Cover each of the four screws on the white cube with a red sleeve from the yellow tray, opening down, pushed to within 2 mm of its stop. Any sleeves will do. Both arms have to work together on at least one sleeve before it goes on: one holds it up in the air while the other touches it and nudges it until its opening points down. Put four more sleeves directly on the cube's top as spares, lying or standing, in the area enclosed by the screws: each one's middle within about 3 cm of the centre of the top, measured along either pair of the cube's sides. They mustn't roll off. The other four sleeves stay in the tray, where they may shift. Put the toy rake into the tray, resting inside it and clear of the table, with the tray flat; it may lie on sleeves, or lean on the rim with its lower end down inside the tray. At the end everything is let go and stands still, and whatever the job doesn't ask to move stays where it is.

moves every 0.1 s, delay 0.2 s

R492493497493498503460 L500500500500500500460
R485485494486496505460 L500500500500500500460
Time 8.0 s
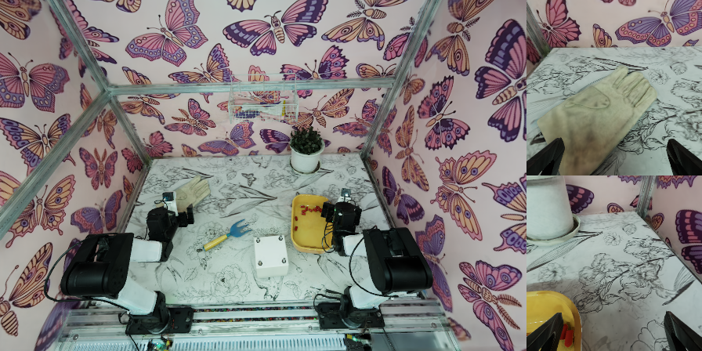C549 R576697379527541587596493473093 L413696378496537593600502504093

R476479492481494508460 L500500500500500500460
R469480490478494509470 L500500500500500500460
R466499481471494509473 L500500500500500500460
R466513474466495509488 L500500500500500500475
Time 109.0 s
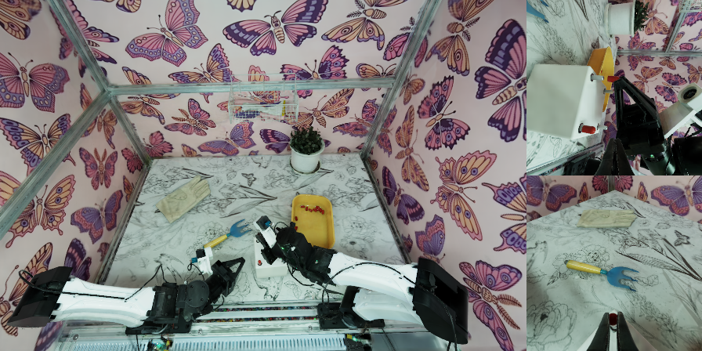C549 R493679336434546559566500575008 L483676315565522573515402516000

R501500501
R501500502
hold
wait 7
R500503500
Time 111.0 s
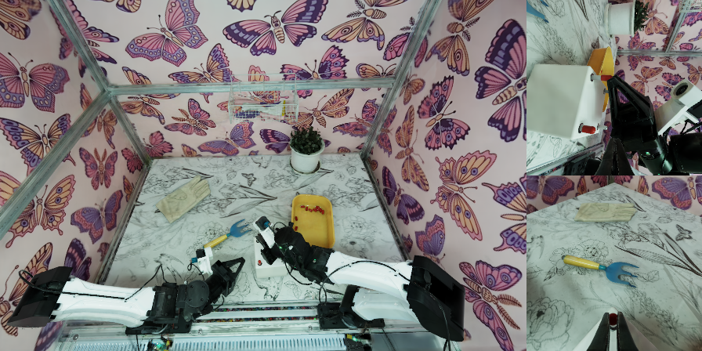C549 R493682336435549558566500575008 L483676315565522573515402516000

hold
R501505500500500499500
R501508500499500498500
R501508500
R501509499499500498500
R501508499499500498500
R501507499
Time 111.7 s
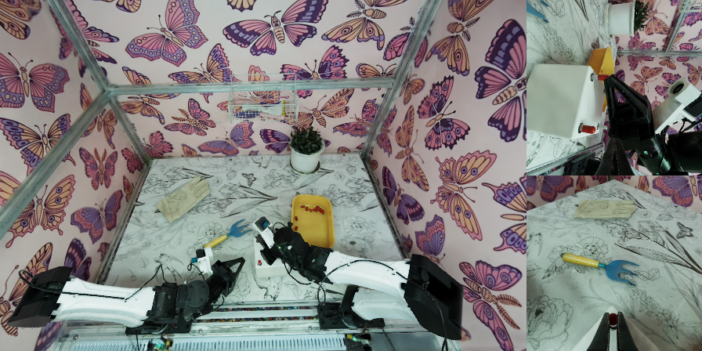C549 R493684336436550558566500575008 L483676315565522573515402516000

R501507499
R502505499
R502505499
R502504499
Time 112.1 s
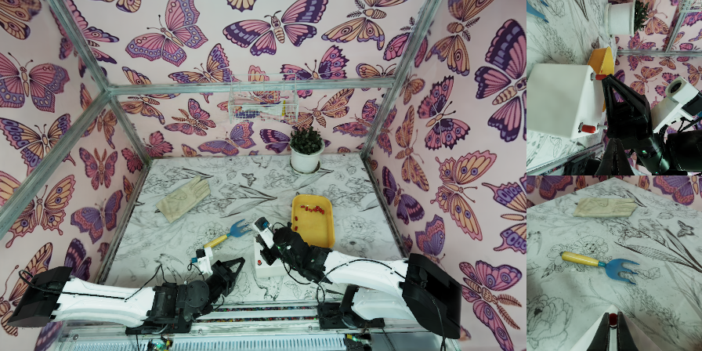C549 R493685336436551557566499575008 L483676315565522573515402516000

R502504499
R502504499
R502504499
R502504499
R501504499
R501504499
R501503499
R501502499
R501502499
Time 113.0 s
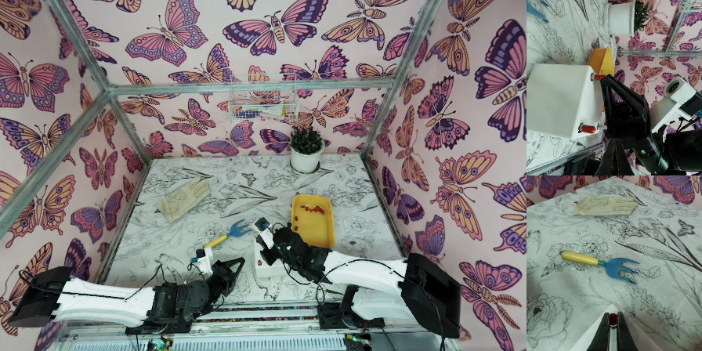C549 R493685336436551557566499575008 L483676315565522573515402516000

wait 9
R501501499
R501500499
R501500499500500499514
R501500499500500499511
R500498500500500500506
R498494501
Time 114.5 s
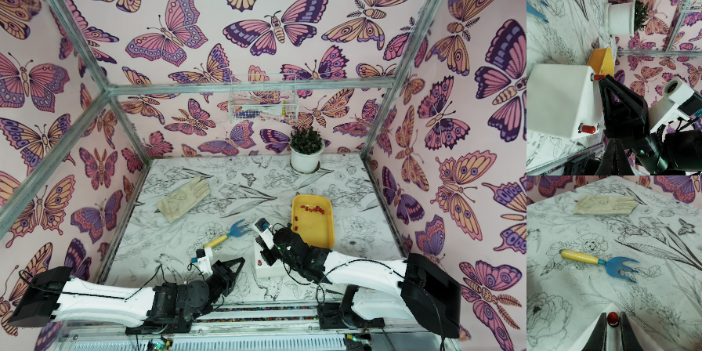C549 R493687336437553557566499575020 L483676315565522573515402516000

R498484501503500504500
R499477500504500506500
R505469500503500504500
R511467499
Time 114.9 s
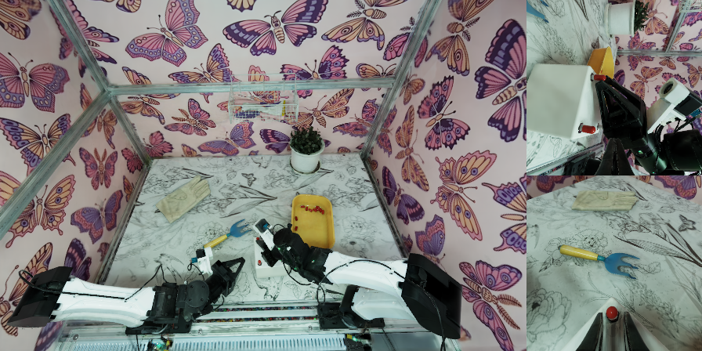C549 R494685336436552557566499575020 L483676315565522573515402516000

R522472504500499494506
R531476510498499489506
R538489513495497483500
R541502511493495479500
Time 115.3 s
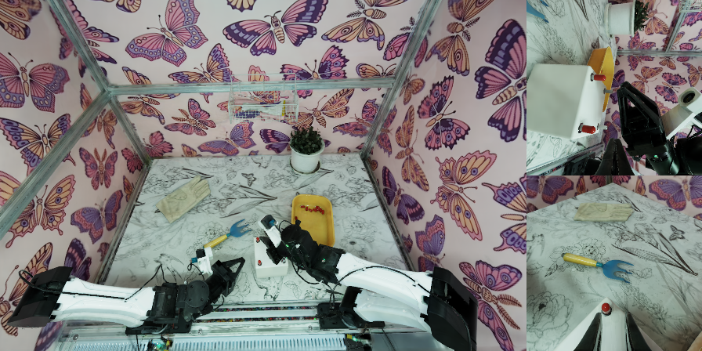C549 R500676337437551559567497574025 L483676315565522573515402516000

R532509505492493481500
R531511504492491482500
R532511505491489483500
R528508507492490485500
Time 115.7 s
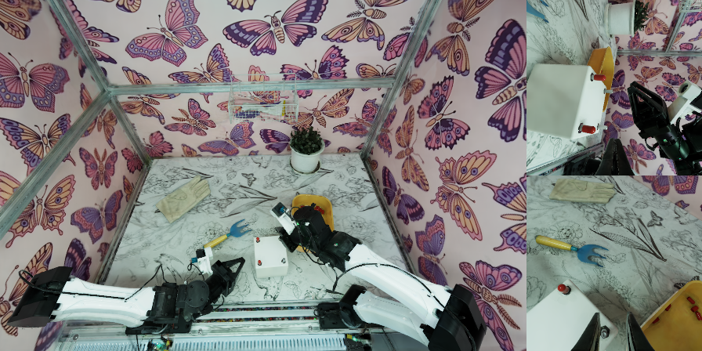C549 R513676342448565555566489575025 L483676315565522573515402516000

R527508506492488486500
R528509506491486486500
R525508506492488488500
R527509507491487488500
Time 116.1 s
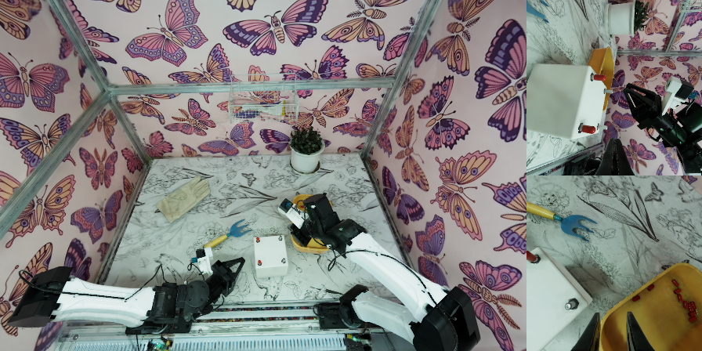C549 R524680347457577546559486579025 L483676315565522573515402516000

R527511506490485489500
R524509506490486491500
R526512506490485491500
R525513505489484492500
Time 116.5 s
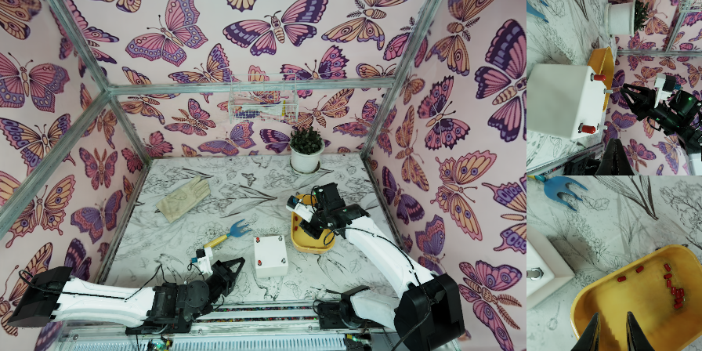C549 R535684351465587535552486585025 L483676315565522573515402516000

R524512505490486493500
R520513504490486495500
R514511501491487496500
R512510501492489498500
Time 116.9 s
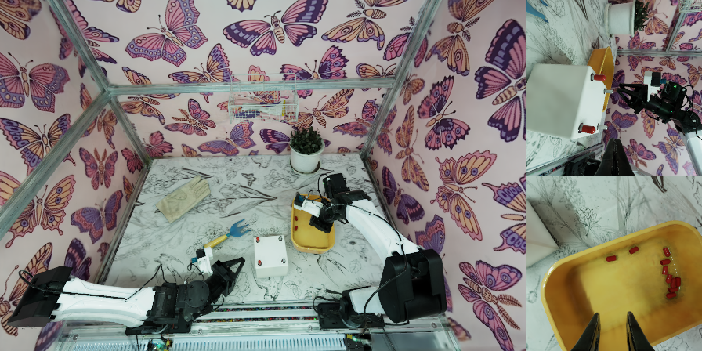C549 R543689354469592524542490590025 L483676315565522573515402516000

R509508501493491499500
R508505500493492499500
R505503500494494500500
R504503500495495500500
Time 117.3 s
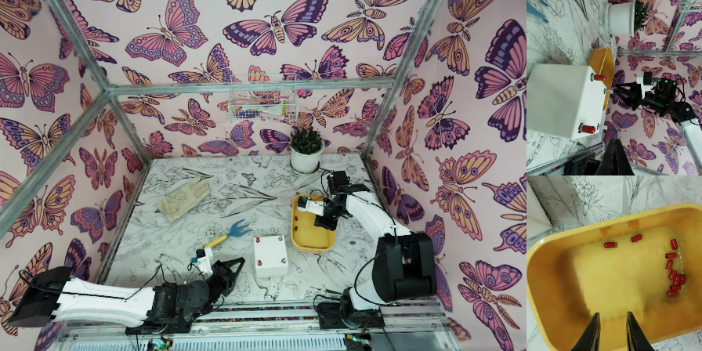C549 R548693356472595515533495594025 L483676315565522573515402516000

R504504499495496500500
R505505499494496500500
R505505500494497500500
R504503500495497500500
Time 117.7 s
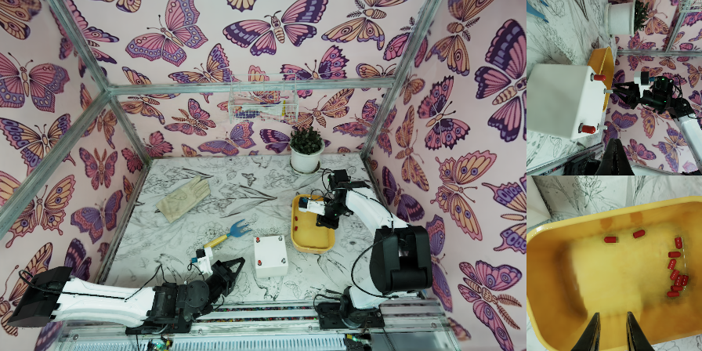C549 R550695356473596511528497596025 L483676315565522573515402516000

R502501499496498500500
R501499498497499501500
R501499498497500501500
R501499498496500501500
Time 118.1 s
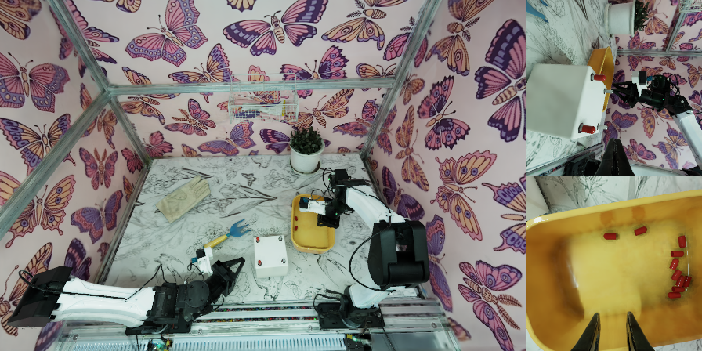C549 R550696357473596509526498596025 L483676315565522573515402516000

R501499498496500501500
R500500498497500501500
R499500497
R498500497
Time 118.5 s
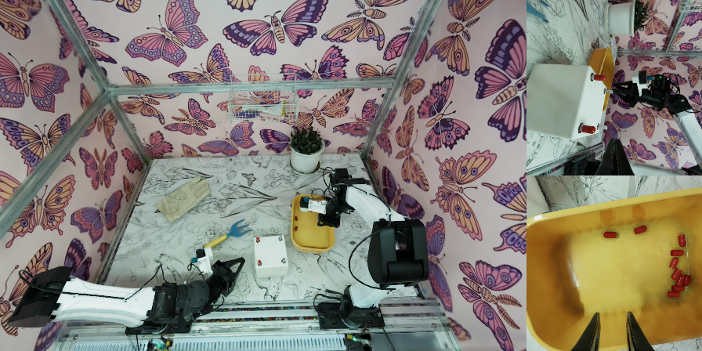C549 R551695357473596508526500597025 L483676315565522573515402516000

R498500498
hold
hold
hold
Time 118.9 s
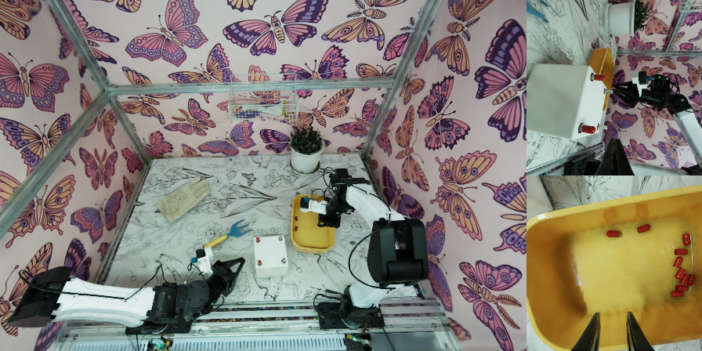C549 R551695356473596506526501597025 L483676315565522573515402516000

hold
hold
R499505515501500498496
R498510529502500495500
R498510531503500495500
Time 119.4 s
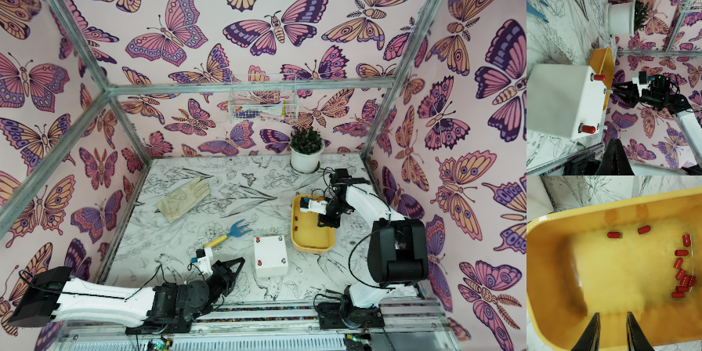C549 R551696356472596506526501597024 L483676315565522573515402516000

R498512536505500493500
R498512538506501492500
R499510536506501492500
R500513535505501492500
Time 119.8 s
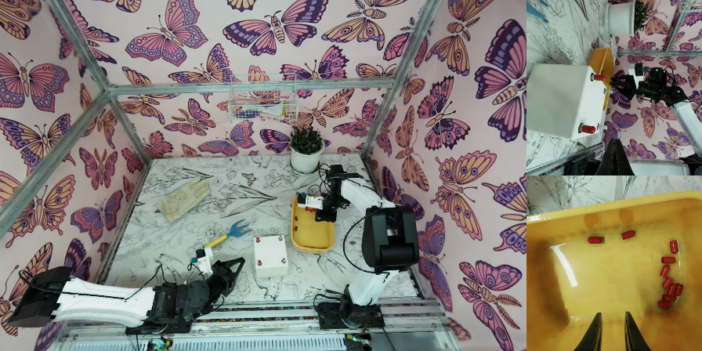C549 R549699366475597507525499597022 L483676315565522573515402516000

R501514531505502492500
R500514531505502492500
R500511524505502493500
R500511519504501494500
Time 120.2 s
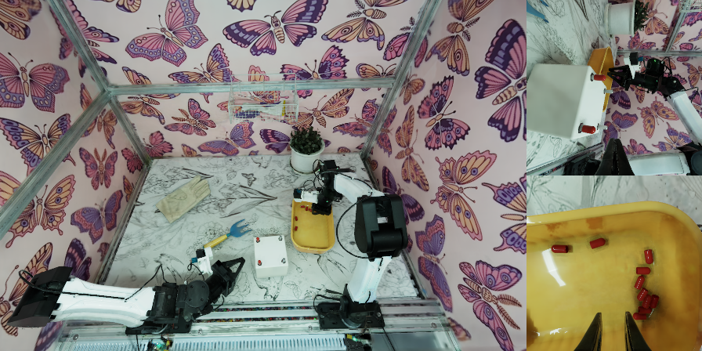C549 R549704375480598510524495597022 L483676315565522573515402516000

R501510516504501495500
R501511515504502496500
R500510514503502496500
R500509513503501496500
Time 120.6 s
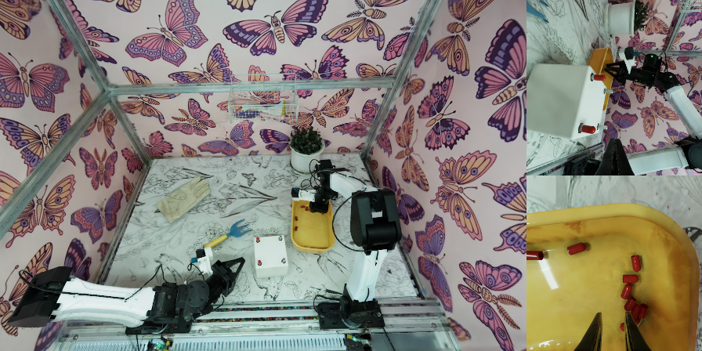C549 R549708379483598511524493597022 L483676315565522573515402516000

R499508511503501496500
R499508509503501497500
R500508508503501497500
R500509506502501497500
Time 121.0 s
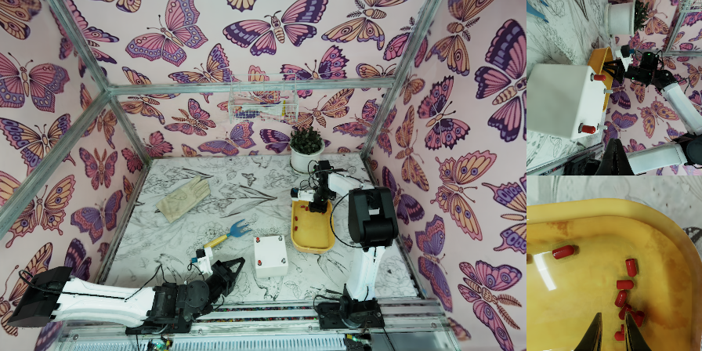C549 R549710381484598512524492597022 L483676315565522573515402516000

R500508504501501497500
R500507502501501497500
R500505501501501497500
R500505501501501497500
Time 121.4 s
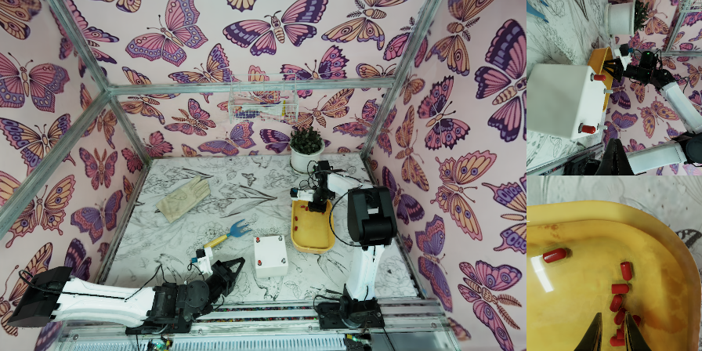C549 R549711382484598513524491597022 L483676315565522573515402516000

R500505500500501497500
R500505500500501497500
R501505499
R501504499
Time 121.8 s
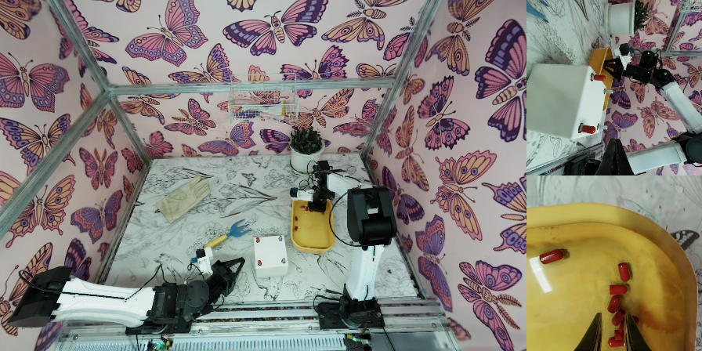C549 R548711383485598514524489597022 L483676315565522573515402516000

R502503498
R501503498
R500502499
hold
